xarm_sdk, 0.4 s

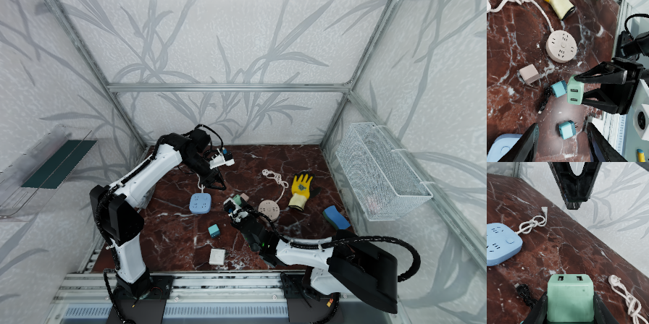R 268 -40 151, 90 36 -25, 44 -77 47, 40. L 316 25 219, -17 -61 -78, -88 -27 40, 49. Camera -48 -58 797, 64 0 -77, 0 -100 0
right.set_servo_cartesian([267.7, -39.8, 150.9, 118.4, -57.8, 87.0])
right.set_gripper_position(362)
left.set_servo_cartesian([316.3, 24.5, 218.9, 152.7, -29.2, -58.8])
left.set_gripper_position(444)

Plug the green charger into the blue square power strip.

right.set_servo_cartesian([277.2, -24.4, 179.2, 103.7, -59.2, 105.2])
right.set_gripper_position(0)
left.set_servo_cartesian([305.6, 22.8, 218.6, 149.1, -28.0, -58.4])
left.set_gripper_position(442)
